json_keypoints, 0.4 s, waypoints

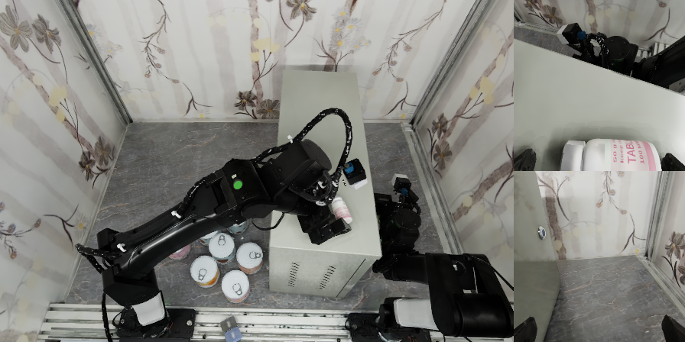R 355 -327 164, 99 -12 -8, -12 -99 -3, 94. L 172 -122 369, 19 -71 -68, -96 -26 0, 93. Camera -118 14 926, 56 3 -83, 3 -100 -2
{"right": {"points": [236.6, -312.5, 173.1, 362.2, -269.9, 165.2, 348.6, -383.3, 162.0]}, "left": {"points": [148.6, -36.5, 450.6, 117.1, -136.4, 369.2, 226.1, -106.6, 368.9]}}

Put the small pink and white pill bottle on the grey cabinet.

{"right": {"points": [236.6, -312.5, 173.1, 362.2, -269.9, 165.3, 348.6, -383.2, 162.1]}, "left": {"points": [97.2, 41.6, 474.5, 87.7, -58.8, 388.0, 187.2, -3.4, 387.8]}}
